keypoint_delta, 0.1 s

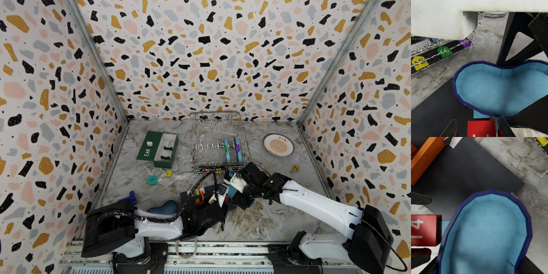R 154 761 311, -33 92 22, 58 1 81, 69. L 93 755 294, 57 43 70, 80 -11 -59, 36. Camera 870, 1 77 64, 100 -2 0

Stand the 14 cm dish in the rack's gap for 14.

R500499501511502517496499493 L486496485494509501501506496
